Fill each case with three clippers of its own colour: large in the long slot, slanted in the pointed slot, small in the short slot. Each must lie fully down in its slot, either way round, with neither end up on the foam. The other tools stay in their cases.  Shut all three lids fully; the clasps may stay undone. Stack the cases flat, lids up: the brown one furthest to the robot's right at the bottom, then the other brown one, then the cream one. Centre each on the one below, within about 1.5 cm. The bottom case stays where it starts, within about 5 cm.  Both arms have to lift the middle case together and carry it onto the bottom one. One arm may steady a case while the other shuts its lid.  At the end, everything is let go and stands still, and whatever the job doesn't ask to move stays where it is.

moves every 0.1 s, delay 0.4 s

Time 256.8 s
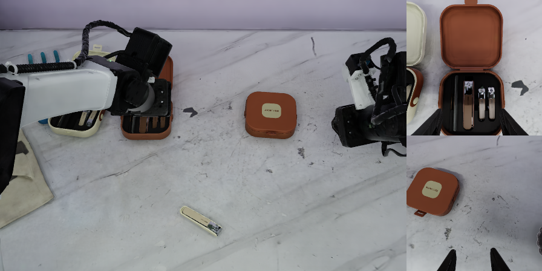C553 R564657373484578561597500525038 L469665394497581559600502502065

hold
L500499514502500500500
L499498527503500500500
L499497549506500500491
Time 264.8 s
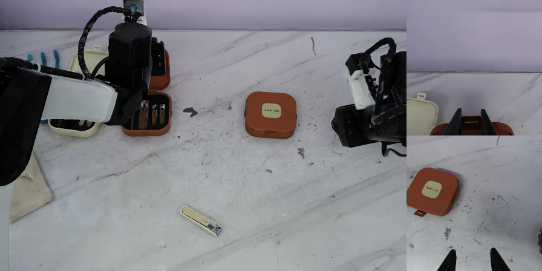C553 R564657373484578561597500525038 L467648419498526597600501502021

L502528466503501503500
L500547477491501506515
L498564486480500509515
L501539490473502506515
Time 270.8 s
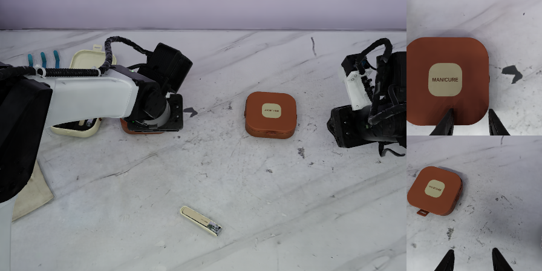C553 R561658373481578560596501529044 L476674387498587550600500503039

R417498523508463508508 L471489504510551494510
R417499521508462508513 L482486508515558490516
R417500519507462508509 L491483511519563487511
R417502516507462508513 L493482510521565486517
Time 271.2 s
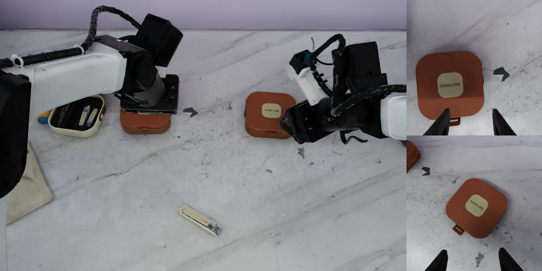C553 R539661380461576552583504556060 L473665390506589545600498490051

R418505512505461507508 L493485507521566486511
R421509507504462506512 L494494504519564487515
R425513504502462505508 L494499499517562487509
R445524495500470503507 L499506491513551488508
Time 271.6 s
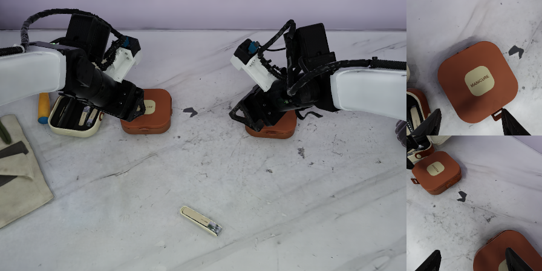C553 R514662389439569540558504582076 L459667392534586539585491448071

R464534489497478502500 L504512486510540489500
R486533482495486500500 L509507482506527491500
R494523486495492500500 L512499486504517493500
R496511490496494500500 L511490492504510494500
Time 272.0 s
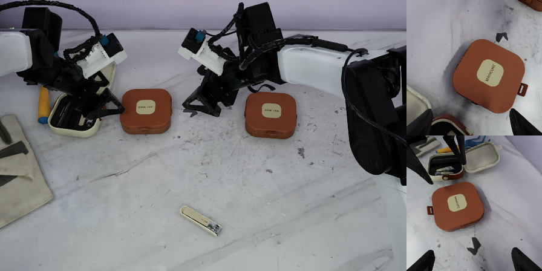C553 R489662399424562522526498597090 L451668398560576525545494411088

R496504493498496501500 L509487497503507495500
R496505493497496501500 L508488498502505495500
R497507492497497501500 L508489498502504495500
R497508492497497501500 L508492497501503495500
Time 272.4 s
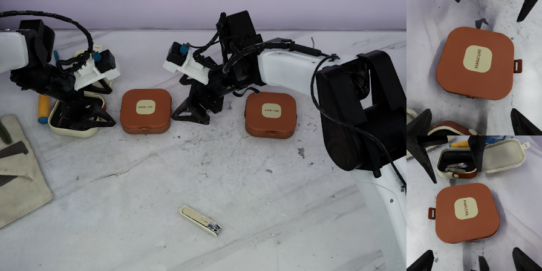C553 R484669397422562511514499599091 L450673395568572513522497403091

R497508493497497500500 L508493496500503495500
R497508493497497500500 L508493497500503496500
R497508493497497500500 L507493497500502496500
R497508493497497500500 L507493497500502496500
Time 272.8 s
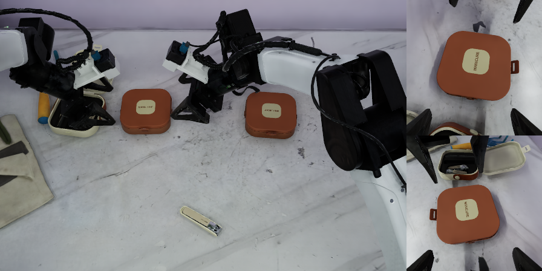C553 R484668397422561511513499599091 L450672395569571513519499402091

R497508493497497500500 L507493497500502496500
R497508494497497500500 L507493497500502496500
R498507494497498500500 L507493497500502496500
R498504495 L507493497500502496500
R498501497 L507493497500502496500
R498501497 L506494498500502497500
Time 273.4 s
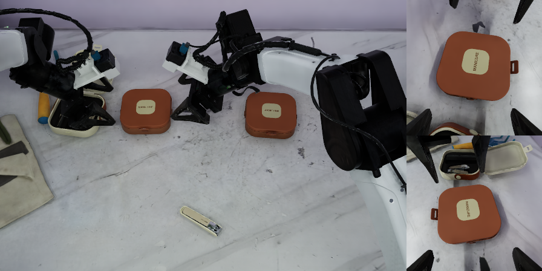C553 R483669396422561510512500599091 L451672395569571513519499402091

R498500498 L505495499
R498500498 L503496500
R498501498 L503496500
R498500498 L502497501
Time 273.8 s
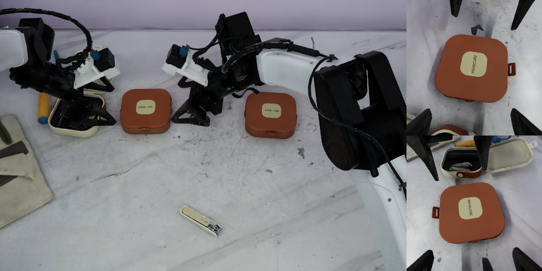C553 R483670396422562508511501599091 L451671394571570512519498402091

R498500498 L502497501
R498501498 L502497501
R498500498 L502497501
R498500498 L502497501
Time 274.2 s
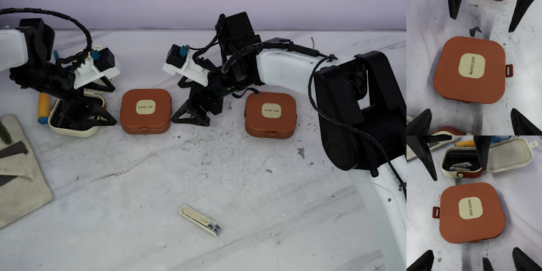C553 R483670396422562508511502599091 L452671394572569511518497402091

R498500498 L502498501
R498501498 L502498500
R498500498
R498501498
R497508499 L501507500
R496514499 L502513501
R495519499 L502518501
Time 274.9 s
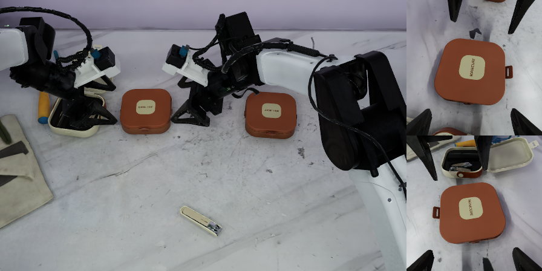C553 R483670396422562508511502599091 L452670394572569511517498402091

R494519499 L502522500
R496514500 L501520499
R496511500 L502518498
R497511500 L503516499
R496513500 L504517498
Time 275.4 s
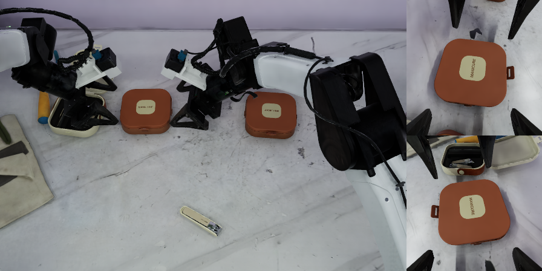C553 R483673395422562507511502599091 L453671395572569511517499401091

R496515499 L504519498
R496516499 L503520498
R497512500 L502517498
R498508501 L501513498
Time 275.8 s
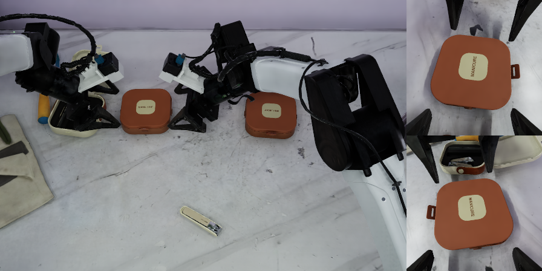C553 R481675395421561507510501600091 L453674395572568512516499401091

R499505501 L500510497
R499503501 L500510497
R500503501 L500510496
R500504501 L500510496
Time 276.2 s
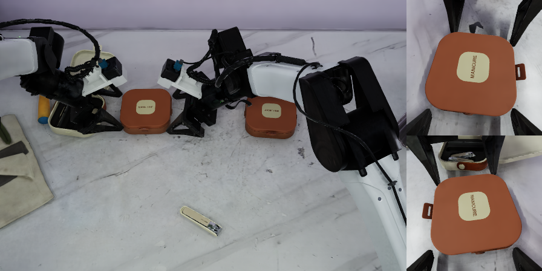C553 R480679395422562506509502600091 L454677395572568511516500401091

R500504501 L500510496
R500504501 L500509496
R500504501 L500509496
R500504501 L500509496
R500504501 L500509496
R500504500 L500509497
R500504499 L500507497
R501505499 L500505499
R501504499 L500505499
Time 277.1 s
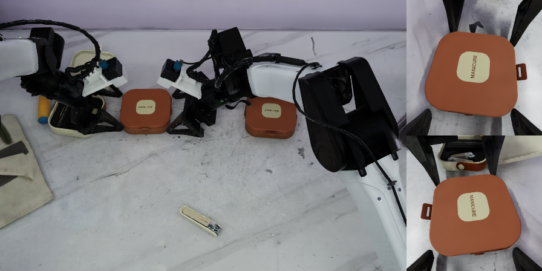C553 R480678395421561507509501600091 L454677395572568511516500401091

R501504499 L500504499
R501504499 L500504499
R501504499 L500504499
R501504499 L500504499
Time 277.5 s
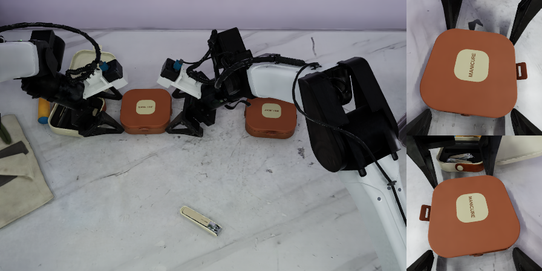C553 R480678395421561507510501599091 L454678395572568511517498401091

R501504499 L500504499
R501504499 L500504499
R501503500 L500504499
L499503499
L499503499
L499503498
L499502498
R496502499 L503507496498500501500
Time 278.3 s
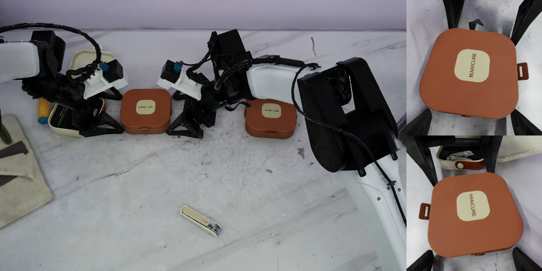C553 R480679395421561507510502599091 L455679395572568511517498401091

R491505498 L507511494497501501500
R487505494500498500500 L511511492496502500500
R485505491499497501500 L513510490495502499500
R481500487500495503492 L518506489495503497493
R474495484501492505492 L524503487495505495492
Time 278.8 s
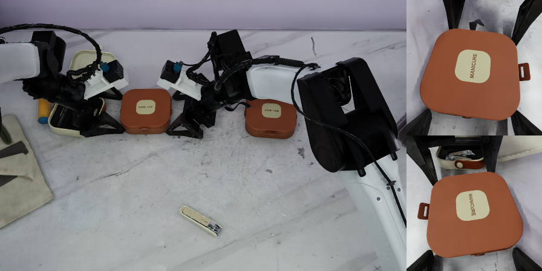C553 R480680395421561507510502599091 L455679395572568512517499401091

R474491484501492506495 L525500488496505494493
R473487484502491507500 L526498487497506493504
R473482486503491508500 L525495489498506493500
R473477489505491509500 L524492491499506492500
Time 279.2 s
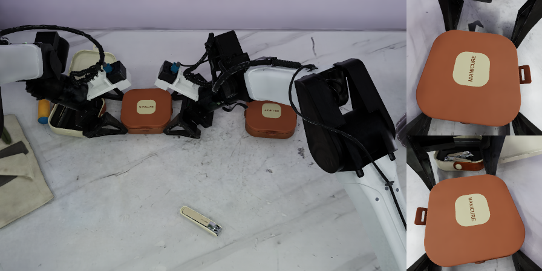C553 R479680396421561508511501599088 L456679395572568512517499401091

R476456489505491509500 L524469494501506493500
R479435490506491510500 L523447496504506493500
R484426491506491510500 L526438496504506493500
R484428492508492511500 L526440497505506493500
R488423495509492512500 L527437498506506493500
R487431495509491512500 L526446498506506493500
R486440494509491511500 L526455497506505493500
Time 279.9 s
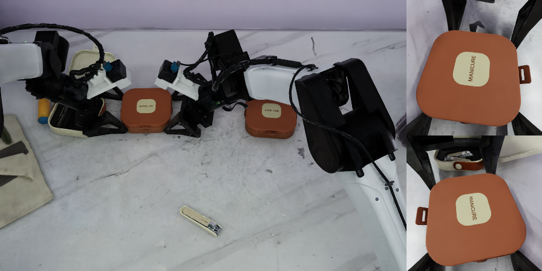C553 R479679395422562507511503599086 L456678395572568511517497402090

R483446494509491511500 L524461497506505493500
R482447494509491511500 L522463497506505493500
R482447494509491511500 L522463497506506493500
R480447494510491511500 L522464498507506493500
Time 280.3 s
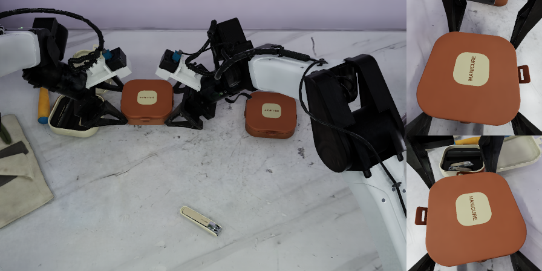C553 R480673395422562507512503599086 L458671395572568511517497402090

R480446494510491512500 L521464499507506493500
R479446495510491512500 L521464499507506493500
R480446495510491512500 L521464499507506493500
R480446495510491512500 L521464499507506493500
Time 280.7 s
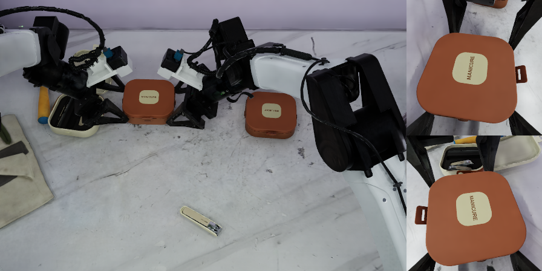C553 R481673395422562507512504599085 L458671395572568510518496402085

R479446495510491512500 L521464499507506493500
R479446495510491512500 L521465499507506493500
R479445495511491512500 L520467499507506493500
R479445495511491512500 L519471499506505493500
R478445495511491512500 L518474499506505493500
R478445495511491512500 L518475499506505493500
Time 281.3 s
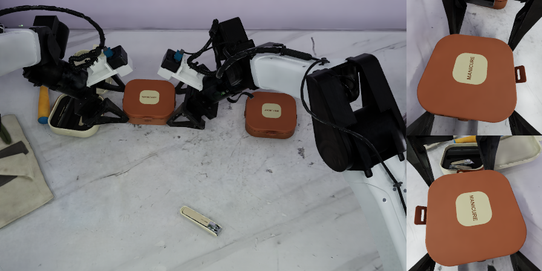C553 R481673395422563507512505599085 L458670394572568510517496402085

R478445495511491512500 L518475499506505493500
R479445495511491512500 L518475499505505493500
R478445495511491512500 L518476498505505493500
R491446493509491511500 L527471502508505492500
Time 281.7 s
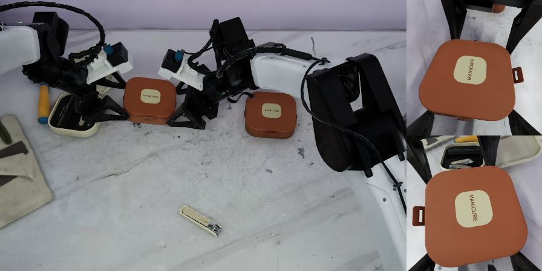C553 R481673395422563506512505599085 L459668395572568511517497402085

R503447490507492510500 L536466506510506492500
R514443490507492509500 L548460504510507489500
R520436490508492508500 L554456502509507488500
R517431493510492509500 L551456503508505487500
R519431493512492509500 L551464502506505488500
R522434494512493508500 L552474502504505489500
R520439494512492508500 L549482501503505491500
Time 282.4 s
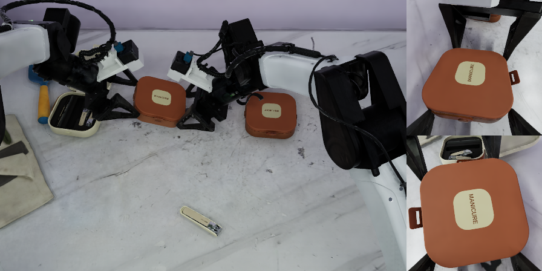C553 R488674394424565505514508599085 L466665394575566510513499401085

R521444496512493507500 L550490501502505491500
R523448496512493506500 L550498501500505492500
R522451497512494505500 L548504500499505492500
R524452497512494505500 L551505500500506492500
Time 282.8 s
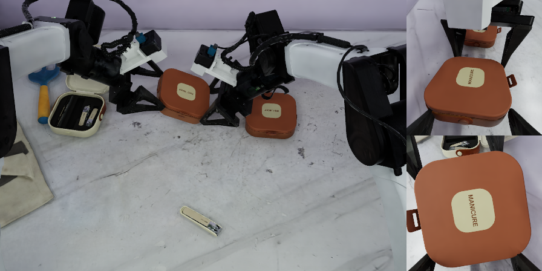C553 R501669393427568506517509598085 L480659394580560509510502400085

R525454496512494505500 L553503499500506492500
R522455496512494505500 L551501498500506493500
R523457496511494505500 L553499497501506493500
R525460495510495504500 L553498498501505492500
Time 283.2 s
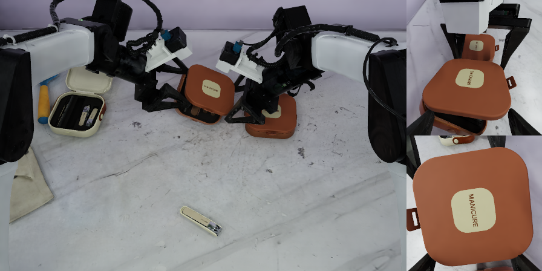C553 R513667392430571507519509598085 L492657394583556507507502400085

R526465493507496503500 L545495505503503493500
R529471492505497502500 L537493513505501494500
R530475492503498502500 L528494517506499495514
R529479491502499501500 L522497518505498496500
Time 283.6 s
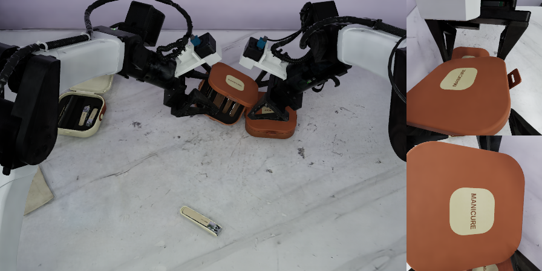C553 R524664393431572511520505598085 L508659391585552500500498400085

R524480490 L518500516504497498496
R515479490502498502500 L511502516503496499490
R510480491502497502500 L506504517503496500494
R508482492502497503500 L503505518504495501500
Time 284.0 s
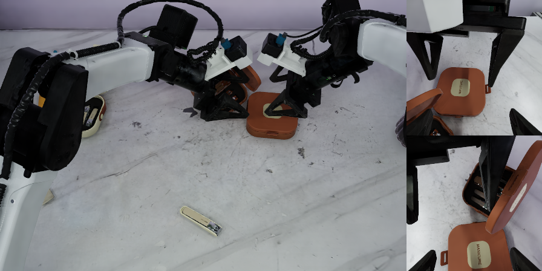C553 R532661393432572513520502598085 L522658389588547495495499400091

R508484492501498503500 L502507519504495501500
R509486493501499504500 L502508518504494502500
R509488493500499504500 L503509518505494502500
R508490493500498504500 L503509519505494502500
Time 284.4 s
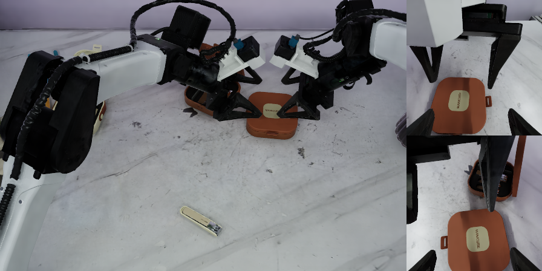C553 R537662392432573512520502598085 L527658389589545494493499400085

R506489494500498504500 L502508520506494502500
R504489493500498504500 L499507521505494502500
R502489493500498504500 L496506521505493502500
R502490493500499503500 L495505521505493502500
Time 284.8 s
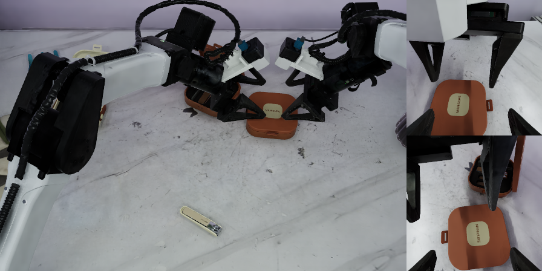C553 R540663392432572512520502598085 L529659388589545493493499400085

R502490493499499503500 L495505520505494502500
R502490493499499503500 L495505519505494502500
R502488495500499503500 L495505519505494502500
R502488495500499503500 L495505519505494502500
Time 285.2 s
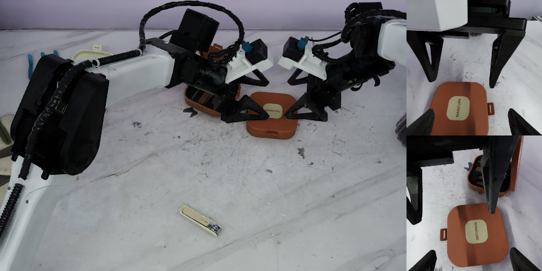C553 R540662392431572513520501598085 L530660389589545494493499400085

R502488495500499503500 L495505519505494502500
R502488495500499503500 L495505519505494502500
R502488495500499503500 L495505517504495502500
R502489495 L495503513503496501500
R500489497 L497501507502498501500
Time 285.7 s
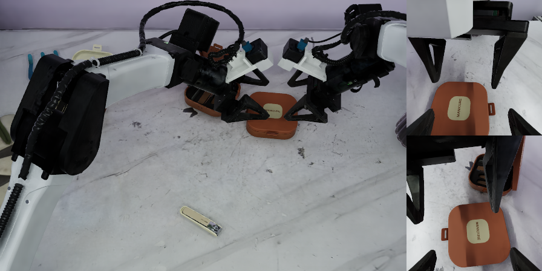C553 R540663391431572512520502598085 L530660389589545494494499400085

R499490498 L497500505
R499490499 L497500504
R499490499 L497500504
R499491500 L497500503
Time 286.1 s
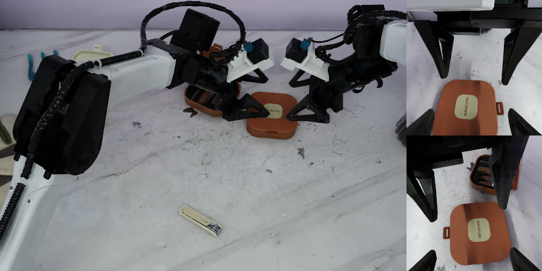C553 R541662391430571511519503598085 L531661392588547498497503400085

R499490500 L497500503
R499491500 L497500503
R499491500 L497500503
R499491500 L497500503
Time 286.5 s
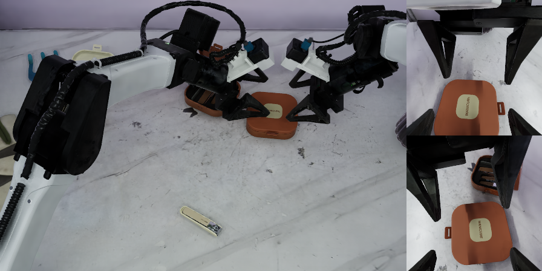C553 R541662390430570511519504598085 L531661392588547499497503400085

R499491500 L497500503
R499491500 L497500503
R499491500 L497500503
R499492500 L497501502
R499496500 L498501501
R500499500
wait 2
R502499498500503500500 L497500487499497500500
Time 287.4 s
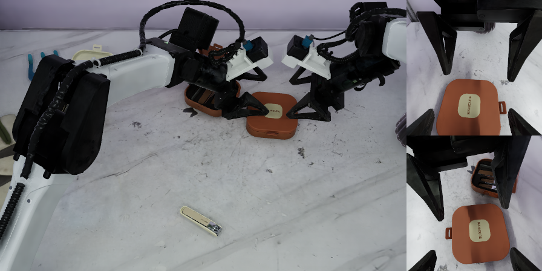C553 R541660390429570512519502598085 L530661393588547500498503400085

R504497497499506499500 L494498474499493500500
R507496495499511499500 L479497467498479501491
R510493498500515499500 L470478472501467500491
R514493499500520498500 L463466500505454499481
R517493501500523496500 L457464528508446498485
